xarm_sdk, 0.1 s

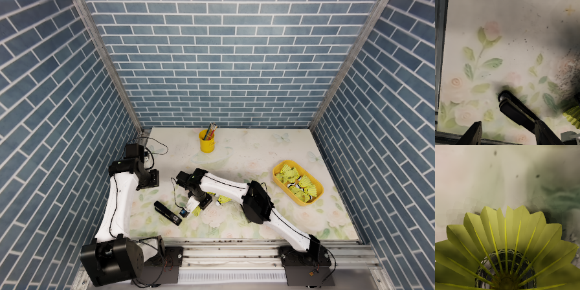R 228 140 13, 0 0 -100, 65 76 0, 53. L 247 348 189, 30 5 -95, 17 -99 0, 52. Camera -122 62 883, 64 0 -77, 0 -100 0
right.set_servo_cartesian([228.4, 140.3, 13.1, 179.9, 0.0, 139.6])
right.set_gripper_position(491)
left.set_servo_cartesian([246.7, 348.0, 189.0, 179.9, -17.5, 9.6])
left.set_gripper_position(484)

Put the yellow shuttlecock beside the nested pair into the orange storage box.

right.set_servo_cartesian([226.1, 139.9, 12.0, 180.5, 0.1, 140.0])
right.set_gripper_position(486)
left.set_servo_cartesian([246.8, 348.1, 189.0, 180.0, -17.5, 9.5])
left.set_gripper_position(486)
